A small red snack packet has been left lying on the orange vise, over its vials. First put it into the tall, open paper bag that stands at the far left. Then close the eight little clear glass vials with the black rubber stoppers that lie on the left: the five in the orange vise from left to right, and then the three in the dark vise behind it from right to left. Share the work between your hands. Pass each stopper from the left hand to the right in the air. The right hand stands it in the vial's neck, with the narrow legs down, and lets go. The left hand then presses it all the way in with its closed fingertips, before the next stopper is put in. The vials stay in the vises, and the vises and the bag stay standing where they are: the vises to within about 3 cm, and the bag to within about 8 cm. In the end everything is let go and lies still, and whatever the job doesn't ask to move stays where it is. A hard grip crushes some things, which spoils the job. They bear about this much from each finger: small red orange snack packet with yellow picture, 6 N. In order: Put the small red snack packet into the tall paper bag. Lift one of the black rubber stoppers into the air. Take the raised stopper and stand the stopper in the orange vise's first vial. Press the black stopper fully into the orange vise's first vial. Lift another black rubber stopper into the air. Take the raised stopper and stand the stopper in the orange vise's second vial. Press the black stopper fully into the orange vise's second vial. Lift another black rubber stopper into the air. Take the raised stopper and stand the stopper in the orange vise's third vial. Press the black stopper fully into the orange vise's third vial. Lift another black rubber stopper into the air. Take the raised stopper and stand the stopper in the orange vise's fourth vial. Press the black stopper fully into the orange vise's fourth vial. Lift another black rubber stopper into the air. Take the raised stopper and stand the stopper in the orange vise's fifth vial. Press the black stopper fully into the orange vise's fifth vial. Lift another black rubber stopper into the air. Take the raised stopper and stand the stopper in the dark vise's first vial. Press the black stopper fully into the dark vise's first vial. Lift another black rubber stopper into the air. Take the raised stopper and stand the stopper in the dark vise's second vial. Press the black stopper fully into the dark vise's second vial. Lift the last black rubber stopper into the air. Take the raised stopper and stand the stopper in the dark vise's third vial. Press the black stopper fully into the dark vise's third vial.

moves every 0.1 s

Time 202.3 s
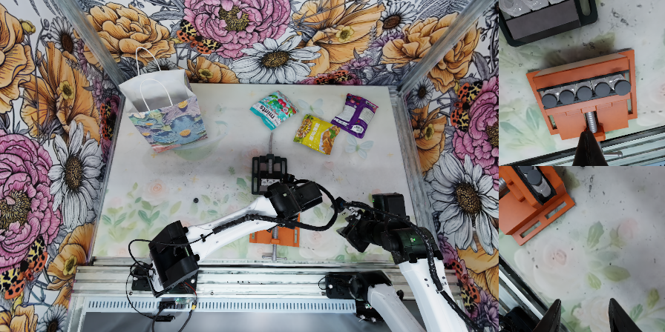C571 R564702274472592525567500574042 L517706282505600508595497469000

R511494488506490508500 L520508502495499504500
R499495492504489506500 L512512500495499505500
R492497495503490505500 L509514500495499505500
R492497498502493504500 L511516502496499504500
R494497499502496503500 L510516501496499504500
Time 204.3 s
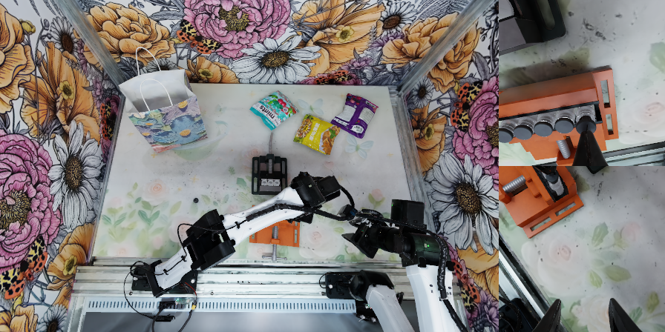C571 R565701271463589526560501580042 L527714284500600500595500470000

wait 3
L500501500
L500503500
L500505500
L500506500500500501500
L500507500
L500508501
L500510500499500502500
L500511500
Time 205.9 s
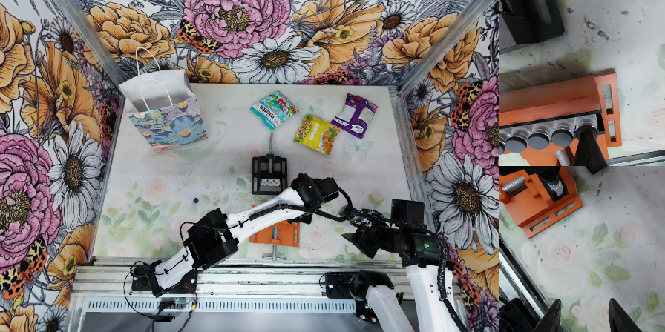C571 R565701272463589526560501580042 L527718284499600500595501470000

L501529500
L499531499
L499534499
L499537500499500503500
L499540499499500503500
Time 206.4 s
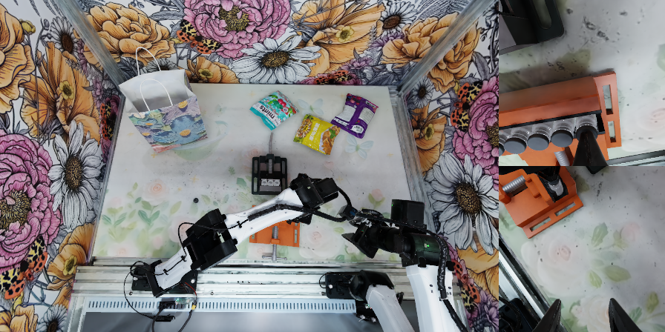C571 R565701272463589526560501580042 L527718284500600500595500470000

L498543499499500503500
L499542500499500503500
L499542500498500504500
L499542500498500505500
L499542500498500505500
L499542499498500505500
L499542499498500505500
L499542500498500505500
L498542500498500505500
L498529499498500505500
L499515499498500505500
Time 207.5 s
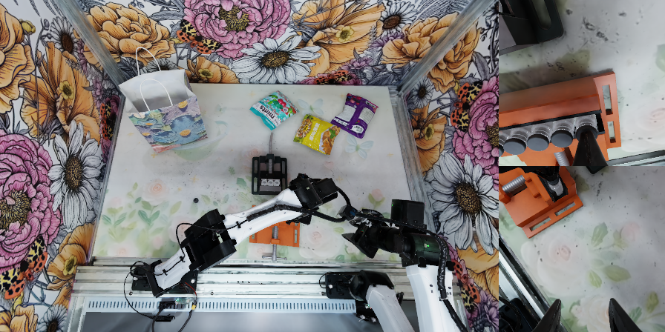C571 R565701272463589526560501580042 L527718284501600501595499470000

L499502500498500505500
L498489499498500504500
L485484502500499502500
L470481504
L464482503501499501500
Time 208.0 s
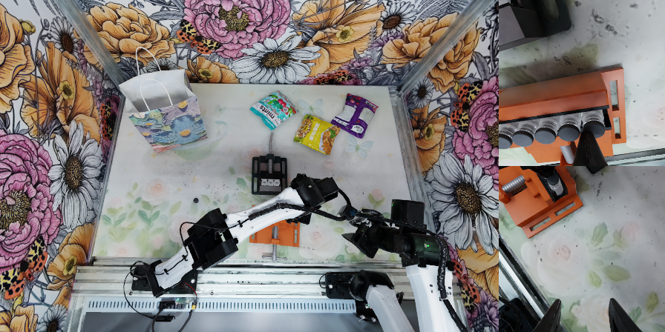C571 R565701272463589526560501580042 L524717283496600498595503470000

L460479509503499498500
L459481512505499496500
L457486513506500495500
L471490512506501495500
L472492514506501495528
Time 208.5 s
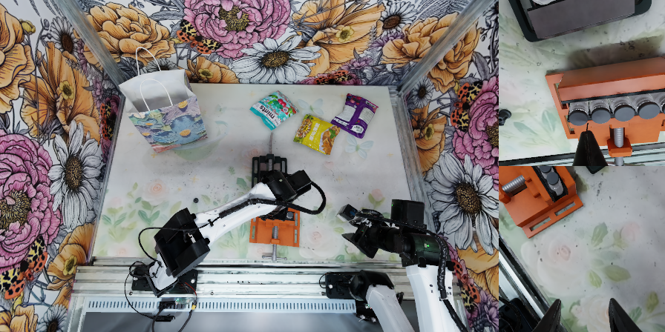C571 R565701272463589526560501580042 L507713285496600498596503473004

L470493515507501495528
L460494514506501496519
L470491514506501496500
L471490515507501496500
L468493513507502496500
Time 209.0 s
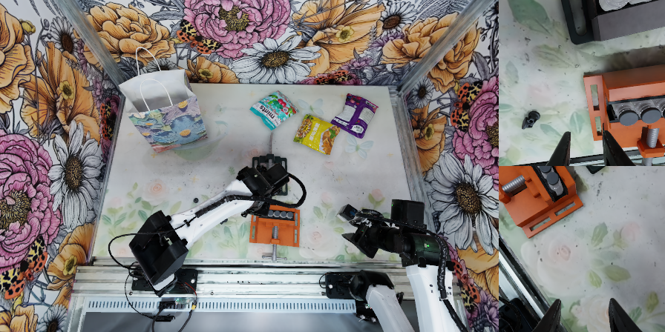C571 R565701272463589526560501580042 L494713288498600499597501474028

L458496512507501498500
L468494512507501498500
L470493513507501497500
L467495513507502497500
L457497512506501498500
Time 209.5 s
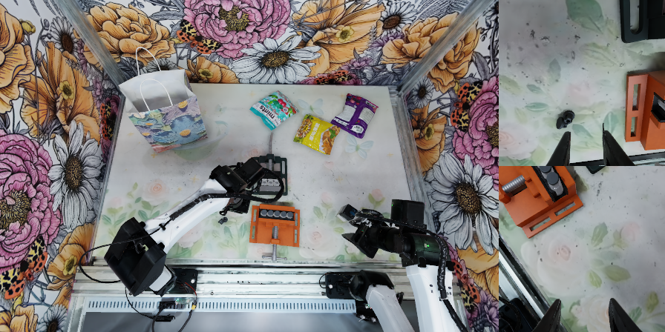C571 R565701272463589526560501580042 L479713291499600502597501477028

L467495511506502498500
L469495511506503498500
L466496511506503498500
L457498511506502498500
L467496509506502498500
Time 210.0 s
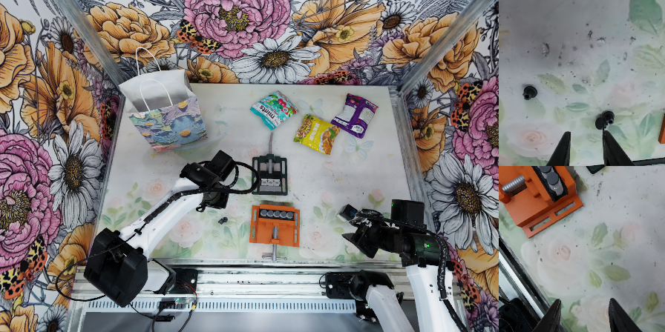C571 R565701272463589526560501580042 L463713295500600504598501479028

L469496509506503498500
L468498509506503498500
L460500509506503498500
L468499508505502498500
L482507506506504498500
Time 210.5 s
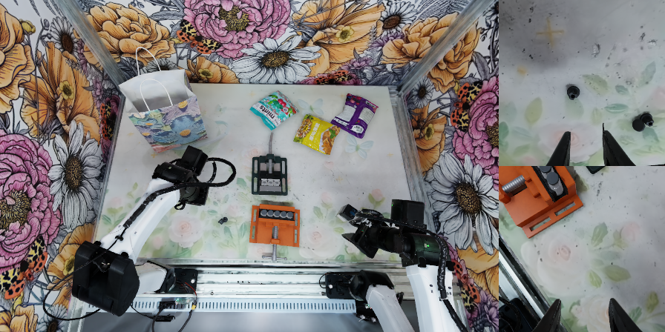C571 R565701272463589526560501580042 L449713297500600506598501481028

L492515505506504498500
L494520503505503498500
L494517506506502498500
L496513509507501498500
L497511509506501498500
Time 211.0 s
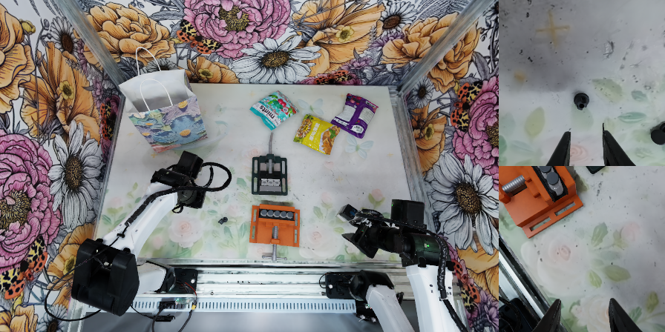C571 R565701272463589526560501580042 L447720297501600507598501479028

L498510508505501498500
L498508507504501498500
L498510504502501499500
L499511503500501500500
L499513502499501500500
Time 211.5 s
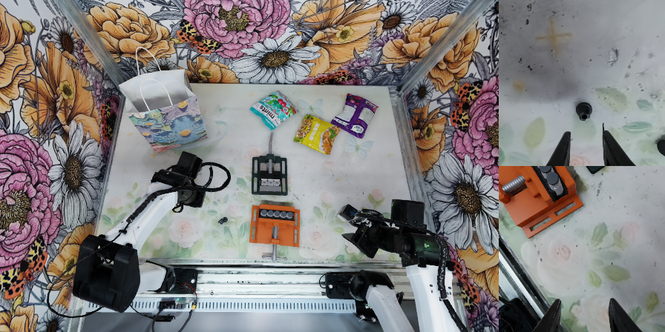C571 R565701272463589526560501580042 L446723298501600508598501478028

L499510501
L499505502
L499502502
L499502502
L499502502
L499502502
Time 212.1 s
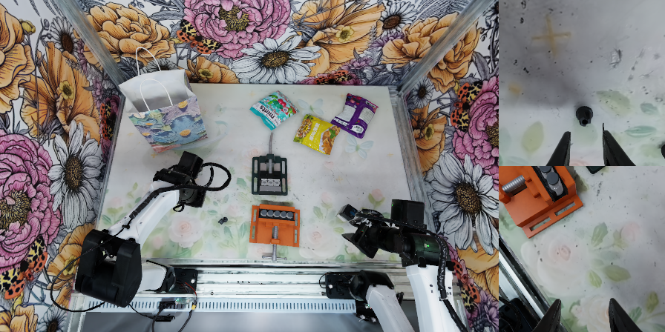C571 R565701272463589526560501580042 L446724298501600507597501478028

L499502501
hold
hold
hold
hold
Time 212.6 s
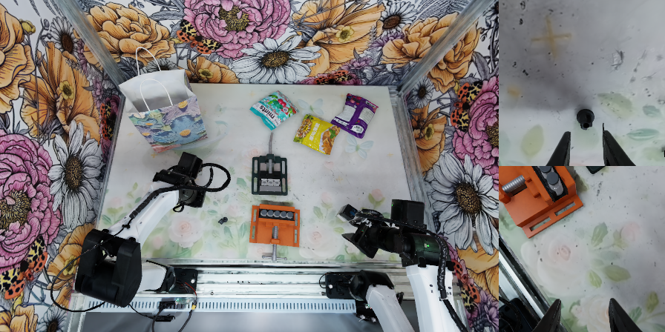C571 R565701272463589526560501580042 L446725299501600508597500477028

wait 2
L500503500498499500500
L500506500497499501500
L500508500496499501500
L500510500495499502500
L500511500495500502500
L501508502496500501500
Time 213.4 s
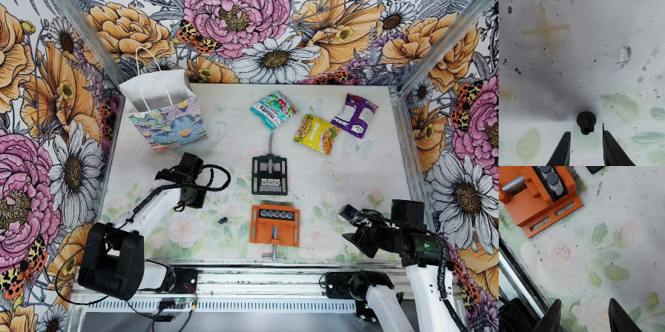C571 R565701272463589526560501580042 L446728297500600503597500478028

L501507503497500501500
L501506504497499501500
L501504505
L502502506
L501501505
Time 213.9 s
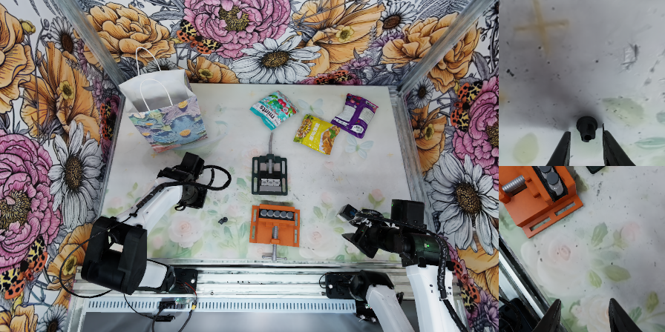C571 R565701272463589526560501580042 L446729297500600501597500478028

L501500505
L501501504
L501501504
L501501503
hold
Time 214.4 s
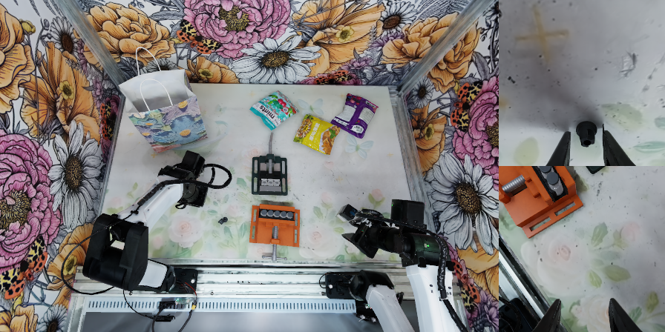C571 R565701272463589526560501580042 L446730298500600501597500478028

hold
hold
hold
L500500499500500500480
L500500499500500500480
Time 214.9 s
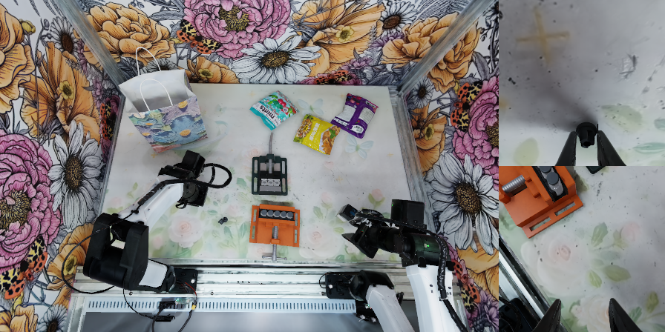C571 R565701272463589526560501580042 L446730299500600501598500478013

L500500499500500500490
hold
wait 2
L500489499
L500478499
L502466499498499492500
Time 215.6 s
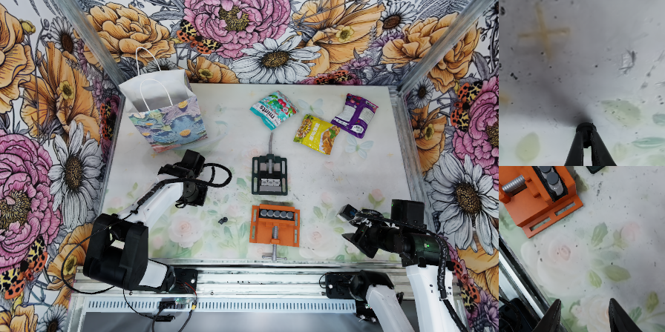C571 R565701272463589526560501580042 L446727298500600499598500479009

L503457500498498484500
R489496505501498506500 L513458496496497478500
R478493510503496512500 L523464491494498475500
R468489514505495518500 L536470487492500472500
R461487516505494522500 L540472487493500471500
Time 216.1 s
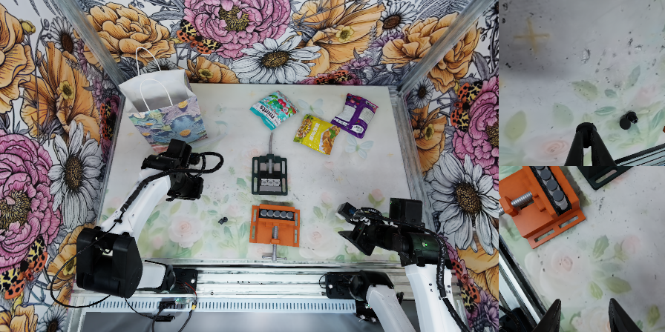C571 R560699274455585528558503582042 L452715299525597495596475485009

R459486516505493524500 L542472490494498470500
R458485517505493524500 L542471492494497470500
R458484517506493525500 L543469494495496469500
R458483517506493525500 L543467495495496469500
R459481518507493526500 L544467495495496469500
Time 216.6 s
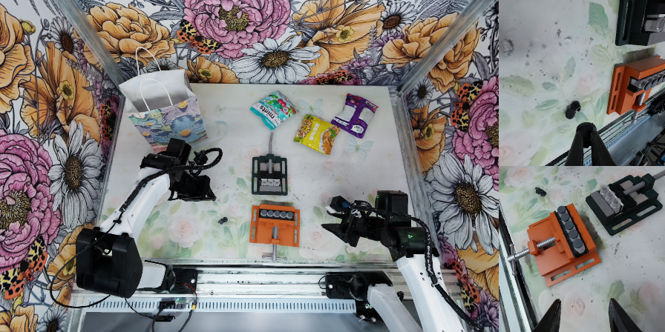C571 R547697279433569527548513586042 L465707296555583488583444494009

R459480519507493526500 L545466496496496469500
R459479519507493526500 L545466497497496468500
R459477519508493526500 L545466495497496468500
R459476519508493526500 L544467495496496467500
R459474519508492525500 L543465496496495467500
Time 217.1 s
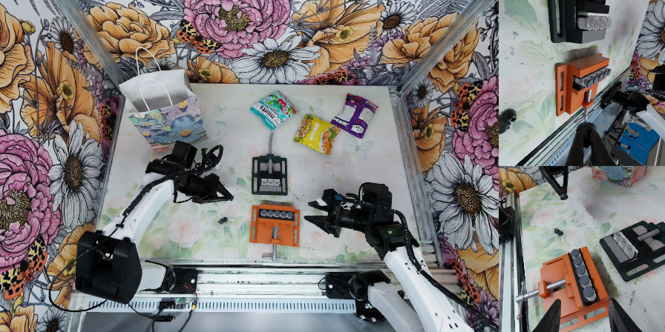C571 R533694285415547525538521590042 L480699294579560488560420505009

R460473519509492525500 L543464498497495467500
R461471519510492526500 L542462499497496467500
R461471517511493526500 L541460501499496467500
R463469515511493524500 L538460503500497468500
R471468511512494520500 L530463504502498474500
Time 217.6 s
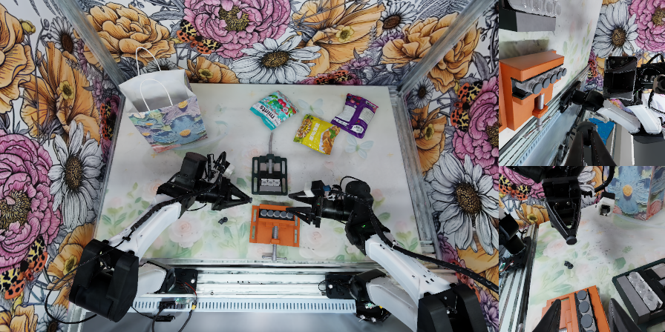C571 R519692291405524519525526593042 L494693292595531491533407519009

R476468508512495518500 L527464505504499476500
R480473504511496516500 L524468503505499478500
R481480501509496514500 L521474501505500480500
R484483500508497513500 L517479501505500483500
R486482500508498511500 L514478501506500485500
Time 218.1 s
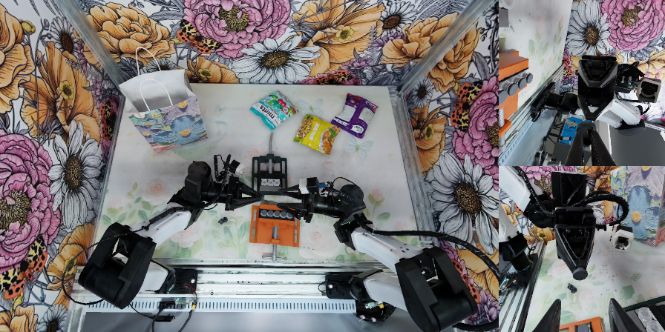C571 R512689292402508516517524596042 L502689293599512493513404524009

R490483500507498509500 L510478500508499488500
R490485500506498507500 L506482499508499491500
R490488501505498505500 L502486499507499493500
R488491501504498503500 L501491499506499495500
R490490502504498503500 L500495498505500497500
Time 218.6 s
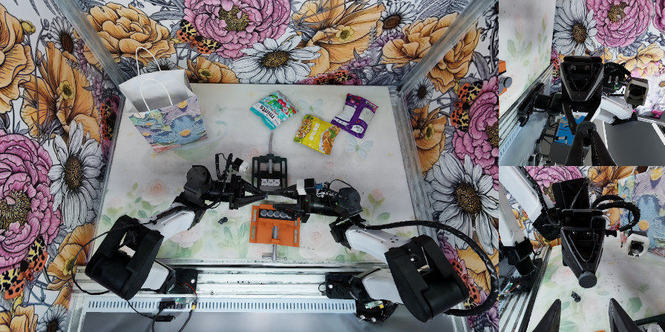C571 R509687291401503512513522597042 L504685293600505493506403522009

R492490504504499503500 L500496498505500497500
R495491505504500503500 L500496498505500498500
R495491504504500502500 L500497499504500499500
R495491503504500502500
R495491503504500502500
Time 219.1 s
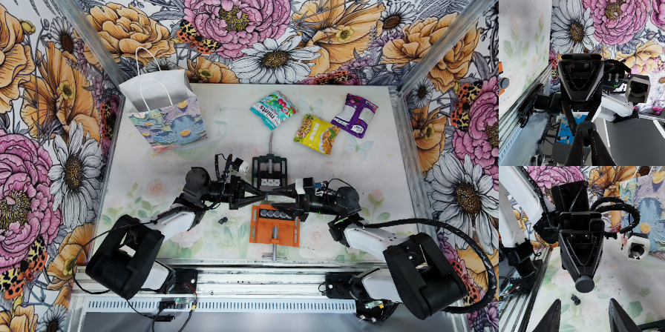C571 R508686292401502512512521597042 L504684292600503493505402519009

R497493502503500502500
R498496502
R499499502
hold
hold
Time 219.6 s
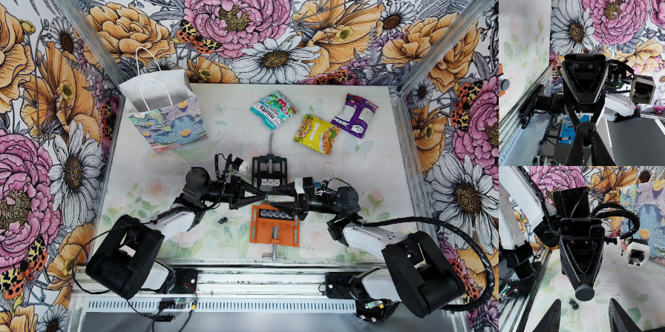C571 R507685292401500512512519598042 L504684292600503493504402517009

hold
hold
R497501500
R494501500499499500500
R493501500499498500500
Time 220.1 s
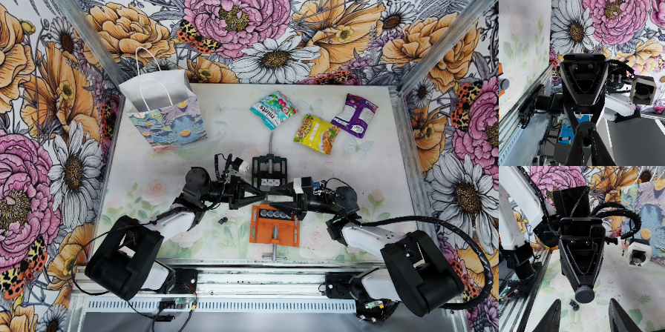C571 R506685292401500511511519598042 L504684292600503493505402517009

R493501501
R493500501500498500500
R494500501
R496500501
hold
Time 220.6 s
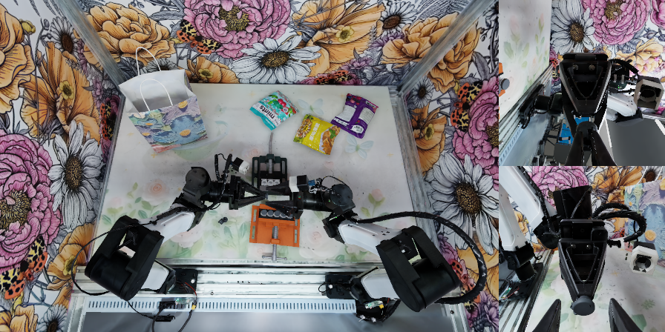C571 R504685293400500509509519598042 L504684292600504493505402517009

hold
hold
hold
R500501500500499499472
R500501500500499499472
R500501500500499499485
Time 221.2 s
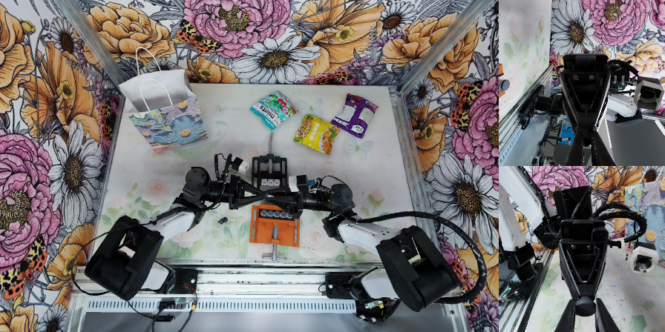C571 R504684293400500509509519598018 L504684293600504494505402517008

hold
hold
hold
R500502499500500500506 L501500499500500499512
L501500499500500499512
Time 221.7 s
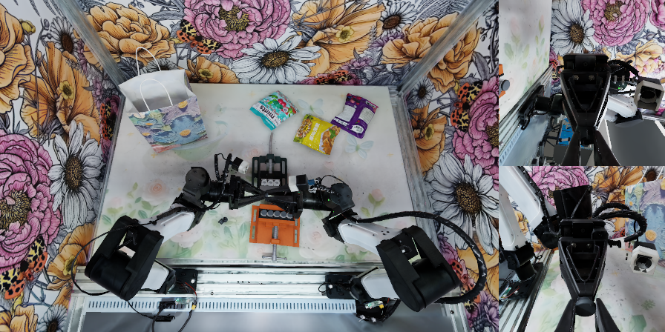C571 R504685293400500509508519598018 L504684293600503494504402517016

L501500499500500499507
hold
L500502500
L500503500
R504501499 L490503500
